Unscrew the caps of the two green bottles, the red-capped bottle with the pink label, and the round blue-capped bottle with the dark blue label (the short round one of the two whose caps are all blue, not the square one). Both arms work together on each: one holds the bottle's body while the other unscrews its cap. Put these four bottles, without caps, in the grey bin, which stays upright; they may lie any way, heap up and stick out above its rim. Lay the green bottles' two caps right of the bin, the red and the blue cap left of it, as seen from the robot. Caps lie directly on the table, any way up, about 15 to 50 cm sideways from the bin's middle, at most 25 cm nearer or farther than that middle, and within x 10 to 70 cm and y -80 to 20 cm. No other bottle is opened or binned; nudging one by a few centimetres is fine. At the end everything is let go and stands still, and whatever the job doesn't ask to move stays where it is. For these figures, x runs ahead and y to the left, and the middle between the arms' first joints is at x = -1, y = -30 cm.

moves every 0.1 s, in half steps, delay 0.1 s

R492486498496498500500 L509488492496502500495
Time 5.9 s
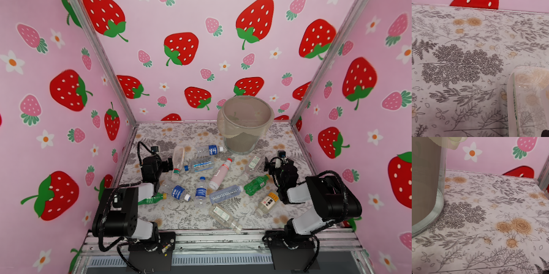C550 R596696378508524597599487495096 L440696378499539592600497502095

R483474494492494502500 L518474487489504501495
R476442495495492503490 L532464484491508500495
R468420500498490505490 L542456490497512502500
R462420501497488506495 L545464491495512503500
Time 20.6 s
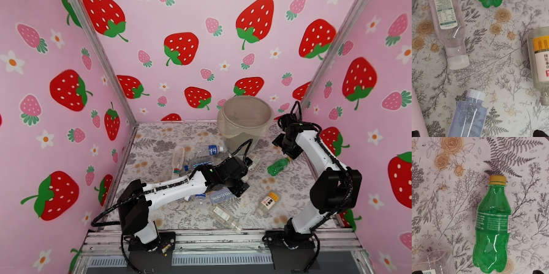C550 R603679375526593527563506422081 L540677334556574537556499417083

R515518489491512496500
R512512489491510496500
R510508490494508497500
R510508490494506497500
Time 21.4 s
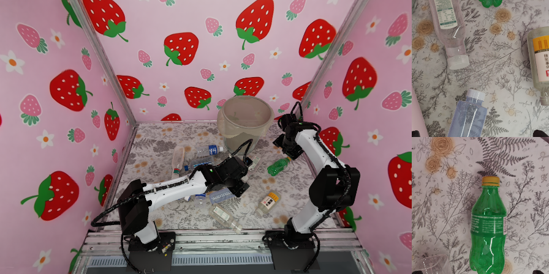C550 R604681374527593524559503419081 L540677334556574537556499417083

R503506494
R501504497
hold
hold
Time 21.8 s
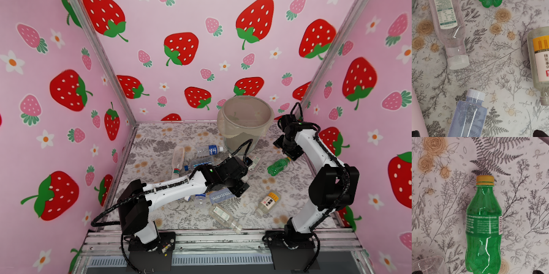C550 R605682373528593522558501418081 L540677334556574537556499417083

hold
R496516498494498506500
R493532495489498513500
R486560492481498527505
R476580490474498540505
R470594492475498544500
R467598494479496544500
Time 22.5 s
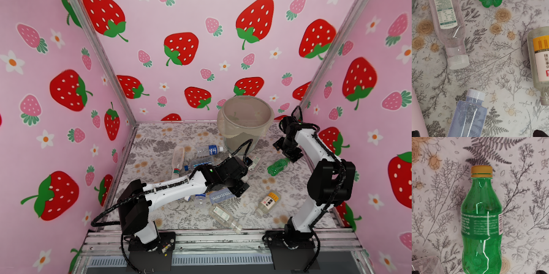C550 R605690373519597513555500416086 L540677334556574537556499417083

R470596501487494535500
R478592510497494527500
R483590514501494518500
R487592514504494511500
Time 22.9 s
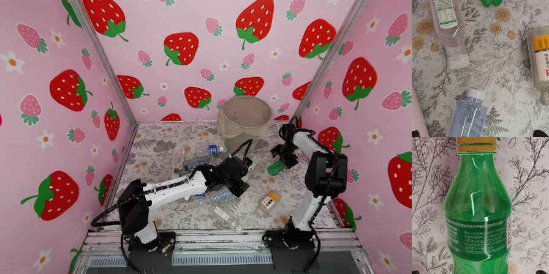C550 R603705371506600502554499416086 L540677334556574537556499417083

R488576507502496508500
R490562499499496507500
R490536503502496508500
R491518505504496507500
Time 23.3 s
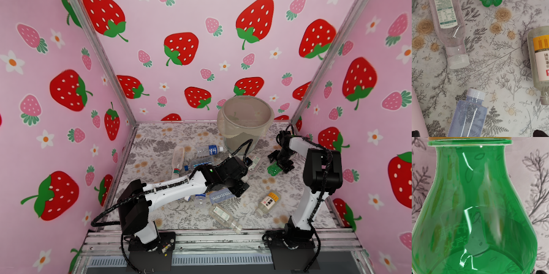C550 R603717370504600500554498416086 L540677334556574537556499417083

R490510503504496507460
R491508500501496506460
R490506499499496507469
R489506497499496507479
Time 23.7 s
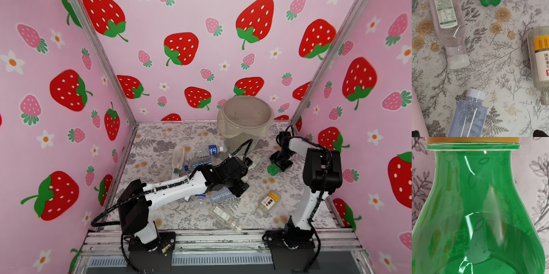C550 R603718371504600502554500416057 L540677334556574537556499417083

R492506498500496504480
R492506498500496504480
R490496499
R489484501
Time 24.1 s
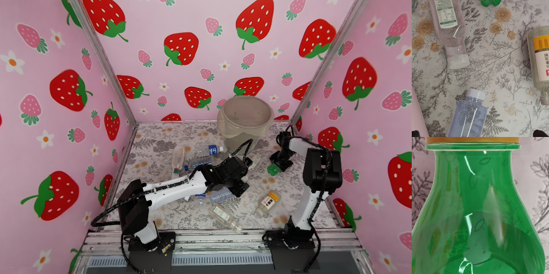C550 R603718371503600502555500416057 L540677334556574537556499417083

R489484501
R492486502
R490462494498500504490
R488438484494500506490
R473408472
R461384467502504499490
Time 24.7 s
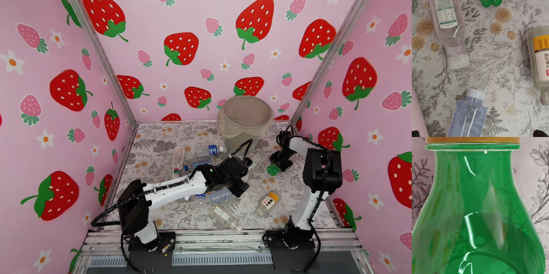C550 R601716369500600499555499417057 L540677334556574537556499417083

R443396461508506498490
R432420458510508497490
R431456447505510497490
R435480438499512498490
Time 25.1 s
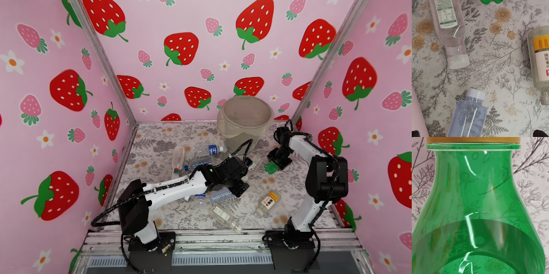C550 R591703363500600503556502417057 L540677334556574537556499417083

R437486437499512498490
R437480441503510498490
R434482445506508499490
R435486450508508498490
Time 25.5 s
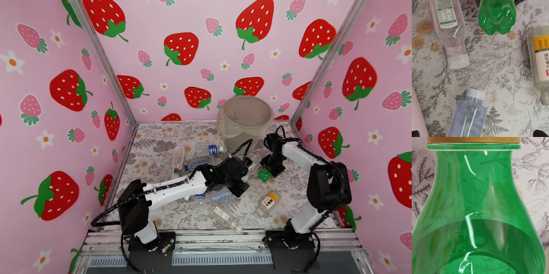C550 R581704354500600499556499417057 L540677334556574537556499417083

R441506460509508500490
R449520471511508499490
R467516486512508500490
R481516499512508500490
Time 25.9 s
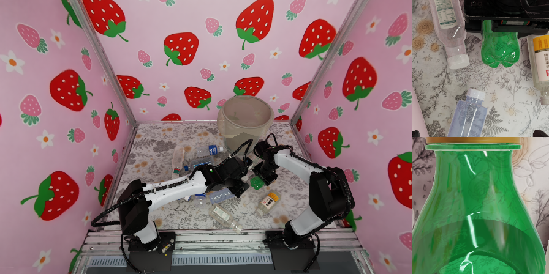C550 R571709344501600498557498418057 L540677334556574537556499417083

R491516508512508500490
R492518507509506500490
R493518504508504498490
R493516504506504499490
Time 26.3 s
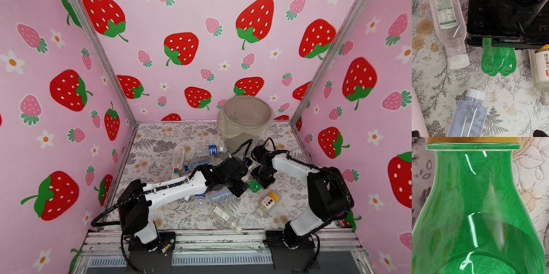C550 R570712344500600501556501417057 L540677334556574537556499417083

R495516503505504497490
R498514504
R499514503
R501514502
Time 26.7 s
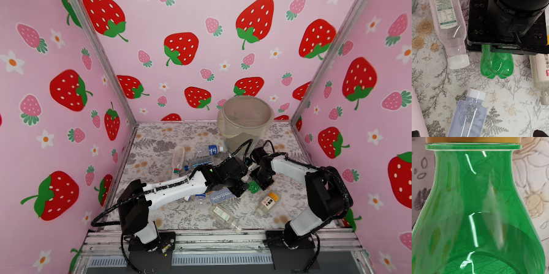C550 R569715344500600502556502417057 L540677334556574537556499417083

R501514502500502496490
R500508504
R500502504
R502500503502502496524
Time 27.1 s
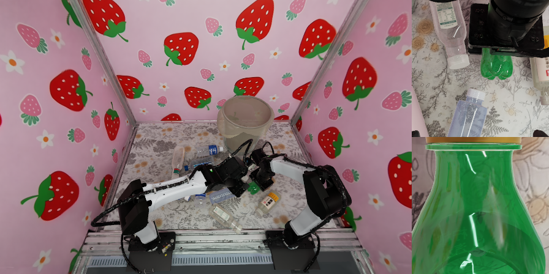C550 R569717343500600501555501417057 L540677334556574537556499417083

R501500502502502496524
R501500502501502497518
hold
hold
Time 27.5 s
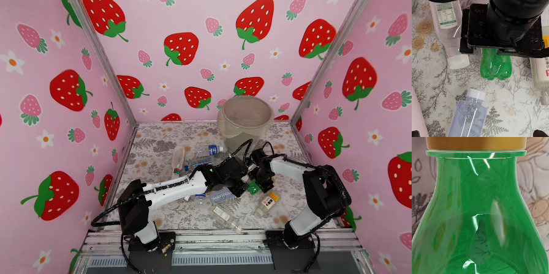C550 R569718344500600502555502417080 L540677334556574537556499417083

hold
R503496501
R504496502
R503496501
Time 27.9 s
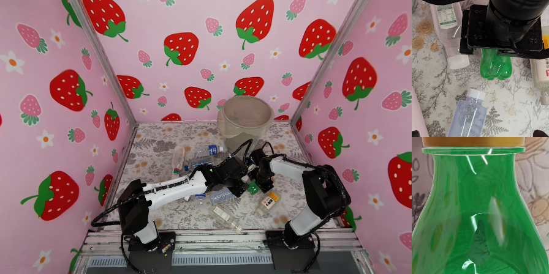C550 R569718344500600502555502416080 L540677334556574537556499417083

R501496502
R501496502
R499496503
R499496503
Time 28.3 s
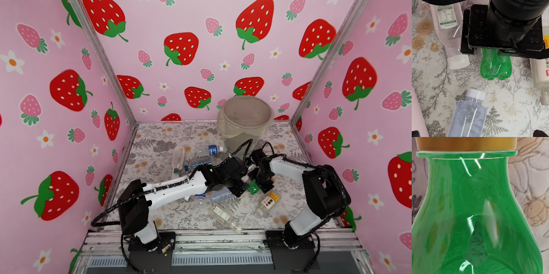C550 R570718343501600501555501416080 L540677334556574537556499417083

R498496504
R499498503
hold
hold
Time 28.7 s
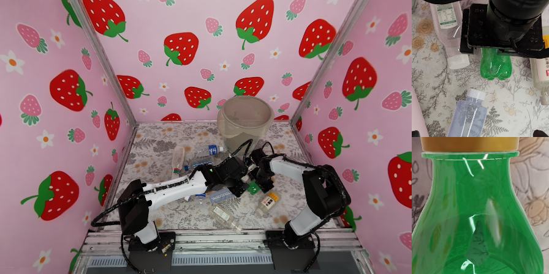C550 R569718344501600502555501416080 L540677334556574537556499417083

hold
R503478494496500498500
R506456485494500497500
R507428487494500497500
R508412486
R510408485
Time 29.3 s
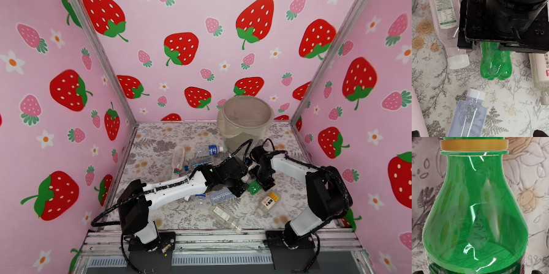C550 R569711344502600501555500416080 L540677334556574537556499417083

R516412496504496500500
R521418509511494503500
R523420521518490504500
R520444519514492504500
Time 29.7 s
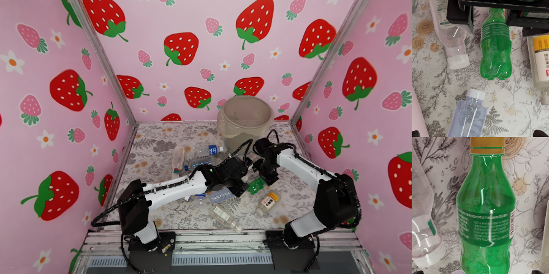C550 R570697346500600506556505417080 L540677334556574537556499417083

R520444523517488502500
R524440526520486503500
R528424537525484504500
R529414543531482501494 L510504501
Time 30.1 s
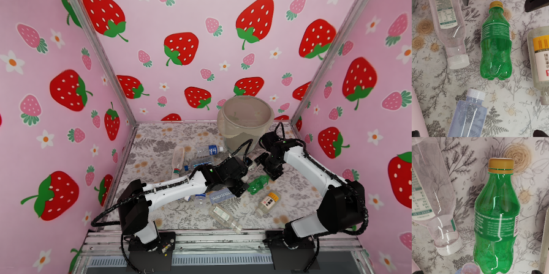C550 R573688351498599515558513420080 L540677334556574537556499417083

R528414542530480499494 L518506504
R526420538529480498500 L525508504499500503500
R528420537528480496500 L538512506500502504500
R529416539529478495500 L546514508
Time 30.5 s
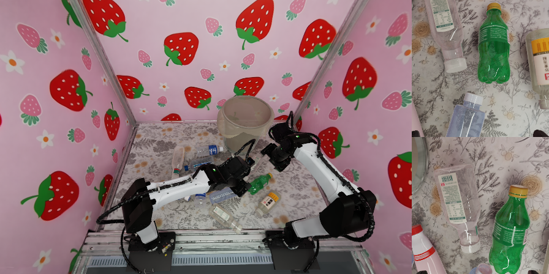C550 R577675358496596528563525427074 L543678334556575536556499417083

R529416539530478492500 L546518508498502505500
R529416539532480491500 L544522509498500508500
R527422535529480490500 L540520510499500507500
R523428533527482491500 L534518508499500507500
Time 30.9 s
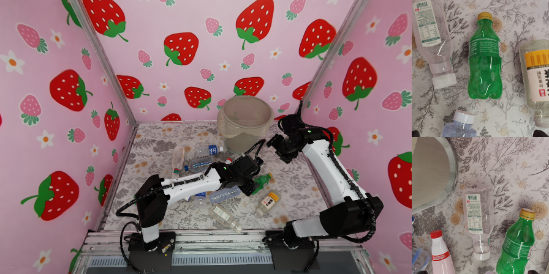C550 R581663364496591541570532436074 L552680336555576534554499416083

R520438528525484491500 L524518505499500507500
R514458520517488493500 L512512505499498507500
R508476514511492496500 L512512505499498507500
R506484510508494498500 L514514504499498507500
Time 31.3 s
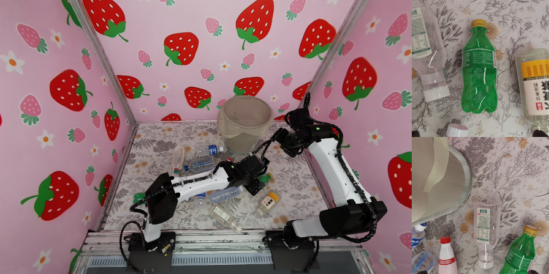C550 R584655367496587548574535443074 L557681337555577534553500415083

R505488509506496499500 L518516504501498506500
R505488509506496499500 L514518504499498507500
R503488510507498501500 L511518503499498507500
R503490510507498501500 L510514506
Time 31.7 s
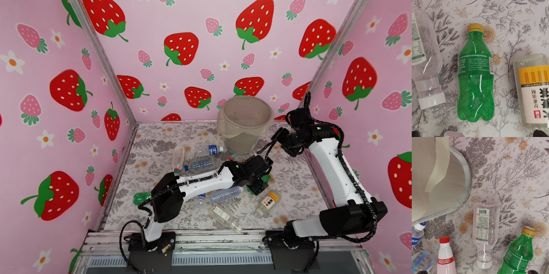C550 R584655367496587549575534444074 L561683337554577533552500415083

R501490511507498501500 L509514504
R499490510507498501500 L508514502
R498492508507498501500 L504514502
R497492506 L499512503
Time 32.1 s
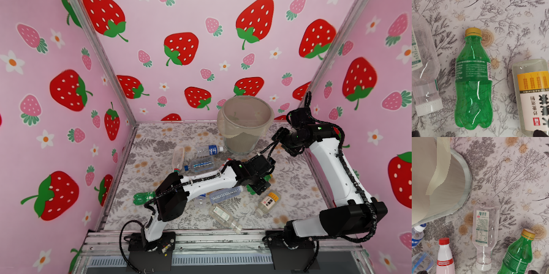C550 R585655368496587550576535445074 L564683337553578533552501415083

R498494504 L495510503
L495508503
L495508503
L497508502
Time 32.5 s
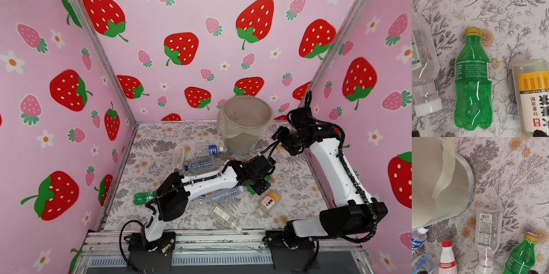C550 R585654369496586551576536446074 L564684337553578533552501415083

L498506501
hold
hold
hold
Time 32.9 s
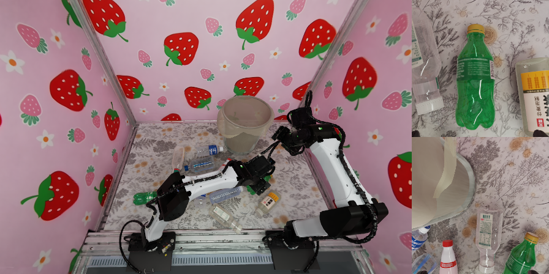C550 R585653369496585552576536446074 L563685338551579534553502415083

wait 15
L499516503494502510500
L498532504489502518500
L500560509481500531500
L494586510472500544500
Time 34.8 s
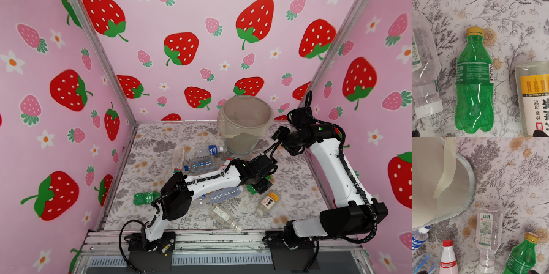C550 R585653369496585552576536446074 L565685339549581533553502415083

L489602509468500546500
L473610506467498546500
L471606505473498538500
L482598508479498528500
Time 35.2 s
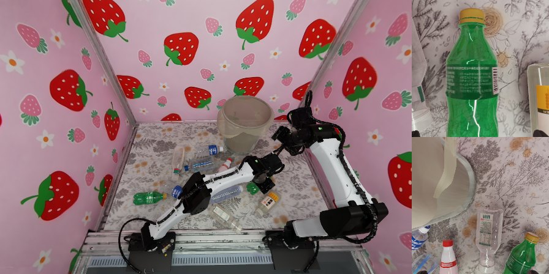C550 R585653369496585552576536446074 L569699342534591524553502415083

L493592508488500516500
L505588513492500507500
L502574512495500503500
L500566512495500503500
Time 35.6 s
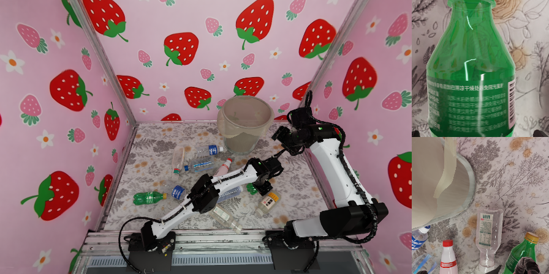C550 R585653369496585552576536446074 L570713343527594519553502415083

L494548510
L492534507
L490524506497500502460
L491520505497500502460
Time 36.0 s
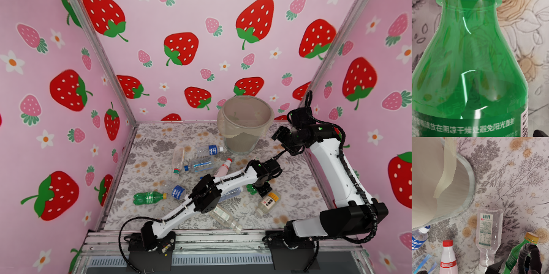C550 R585653369496585552576536446074 L571717343527594519553502416074

L489520504495500503471
L489518504496500505479
L489518504496500505479
L489518504498500504479
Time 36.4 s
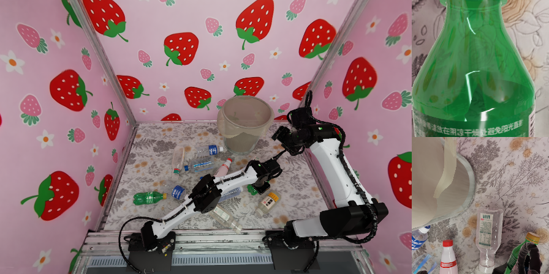C550 R585653369496585552576536446074 L571717343527594519553501416057

L489508501
L491498500
L490498499
L490498499
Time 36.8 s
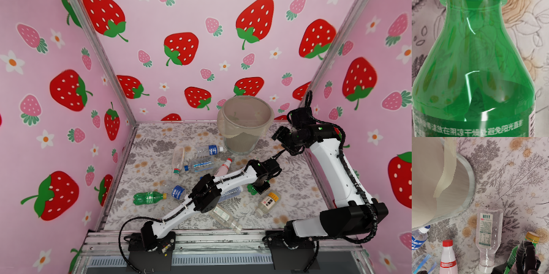C550 R585653369496585552576536446074 L571717344528594518553500415057

L494472501502500496490
L499448503507500489490
L500418504511502480490
L503390510515502473490
